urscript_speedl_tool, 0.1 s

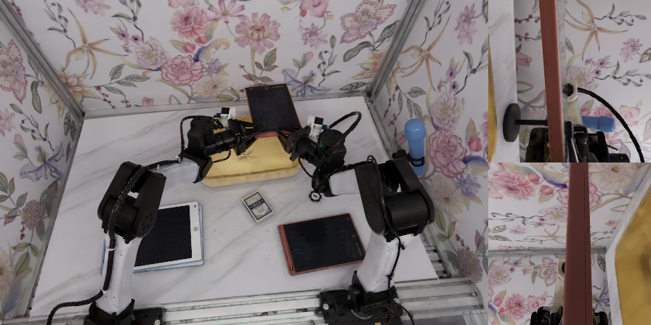R 86 673 558, -72 3 69, 0 100 -4, 5. L 33 667 555, 93 1 38, 0 -100 1, 17. Camera 847, -2 84 55, 100 2 0

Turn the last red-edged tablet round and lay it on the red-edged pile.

speedl(in_tool([0.007, -0.001, -0.030, 0.00, 0.78, 0.02]), a=5) # right
rq_move(255) # right
speedl(in_tool([0.001, 0.004, 0.027, -0.03, -0.12, 0.00]), a=5) # left
rq_move(245) # left
